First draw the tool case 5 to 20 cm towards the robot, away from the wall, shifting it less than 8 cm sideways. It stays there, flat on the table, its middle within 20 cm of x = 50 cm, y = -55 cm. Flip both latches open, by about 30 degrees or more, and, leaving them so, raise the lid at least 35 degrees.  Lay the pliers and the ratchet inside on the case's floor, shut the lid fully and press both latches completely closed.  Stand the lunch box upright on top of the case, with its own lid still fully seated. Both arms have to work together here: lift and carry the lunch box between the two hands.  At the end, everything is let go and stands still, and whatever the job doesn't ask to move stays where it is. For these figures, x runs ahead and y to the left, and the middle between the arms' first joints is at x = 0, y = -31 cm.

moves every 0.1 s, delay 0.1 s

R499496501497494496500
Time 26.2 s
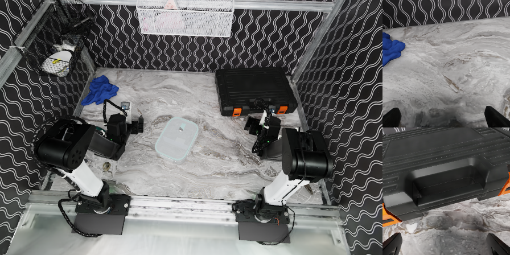C558 R580699389511545589598511482093 L432696392502538592599509494093

R499493502494488492500
R497488504492482488492
R497484505492479487492
R494489503490477486491
R493495499487476486495
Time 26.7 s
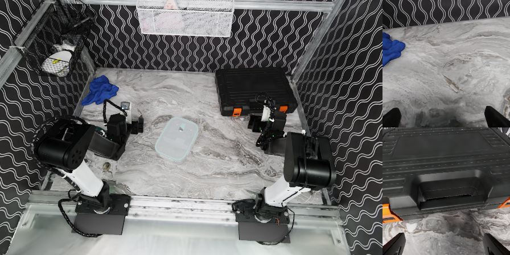C558 R580693391502550587600499498084 L432696392502538592599509494093

R492497498486476485493
R492496497486476486495
R492495497487476486493
R493496496487476486500
R494497496487476486494
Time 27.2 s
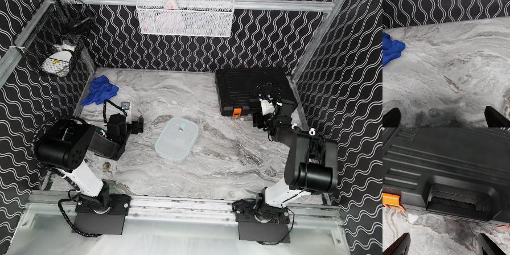C558 R579690394491561579596485522074 L432696392502538592599509494093

R494499496486476486500
R494504495485476487493
R494507494484476487495
R494508493484477487493
R494507494484477487500
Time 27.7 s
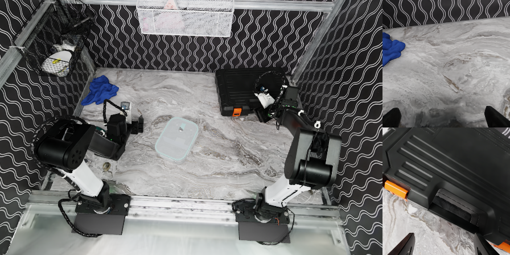C558 R579686397484574565581472551063 L432696392502538592599509494093

R494506494484477487494
R494507494484476487500
R494508493484477487493
R493509493484476487495
R493509493483476486493
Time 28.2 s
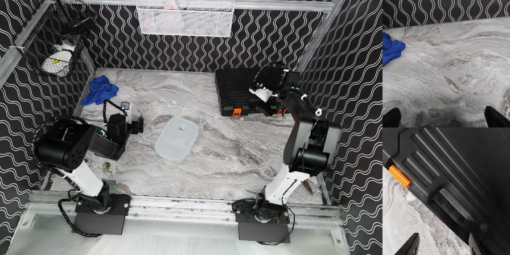C558 R579684400482583552562468571054 L432696392502538592599509494093

R494509493483477486495
R494509492483477486493
R494510491483477486500
R495510492482477486494
R495511492482477486500
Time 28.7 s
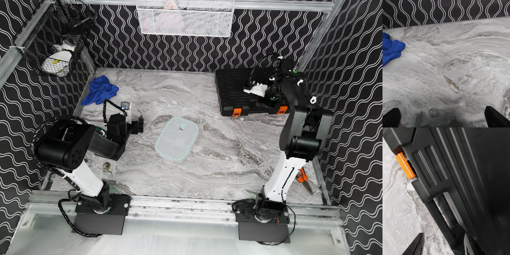C558 R578684404487593535533471590043 L432696392502538592599509494093

R496511491483478487493
R497512488483480487495
R498511487484483489500
R498510488484484490500
R497510489484484490500
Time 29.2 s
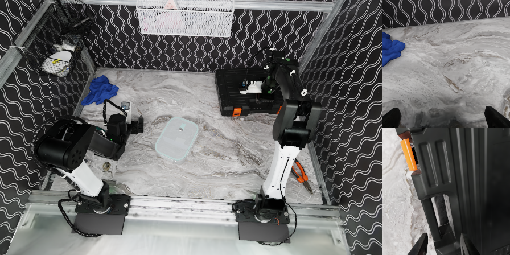C558 R578685408496597523508478597037 L432696392502538592599509494093

R497510489485485491500
R497510485487489493500
R498509482488493496500
R499507483490496498500
R498507486492497499500
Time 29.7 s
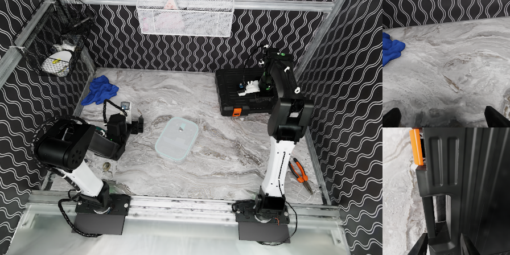C558 R578685408501599516496484599037 L432696392502538592599509494093

R498508488492497500500
R497508488492498500500
R497507489493498500500
R498505492495499500500
R498501495
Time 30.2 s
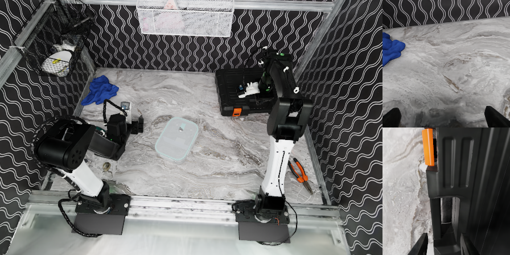C558 R577687405501600510494490599037 L432696392502538592599509494093

hold
hold
hold
hold
R500512501
R500523501
